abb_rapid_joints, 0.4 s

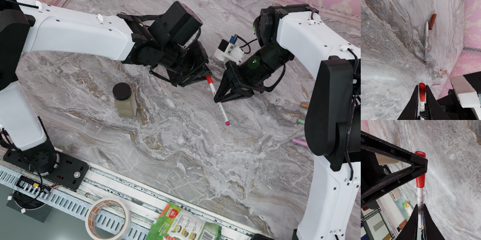R joints 27 124 98 -75 -39 -15, 282 -32 87, -42 50 -76, 47 -59 -65, 9. L joints -36 99 59 -11 10 -79, 335 23 86, 40 -51 -76, 49 -59 64, 12. Camera -84 -78 703, 40 16 -90, 38 -93 0
T_ROB_R: MoveAbsJ [27.4,123.9,98.3,-74.5,-39.3,-15.1], vmax, fine, tool0;
T_ROB_R: g_MoveTo 8.6;
T_ROB_L: MoveAbsJ [-36.1,99.2,59.4,-11.1,10.2,-78.6], vmax, fine, tool0;
T_ROB_L: g_MoveTo 11.5;

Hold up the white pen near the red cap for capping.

T_ROB_R: MoveAbsJ [27.5,126.3,103.2,-71.6,-40.5,-15.2], vmax, fine, tool0;
T_ROB_R: g_MoveTo 0.0;
T_ROB_L: MoveAbsJ [-39.6,98.5,58.4,-11.9,12.6,-80.3], vmax, fine, tool0;
T_ROB_L: g_MoveTo 0.0;
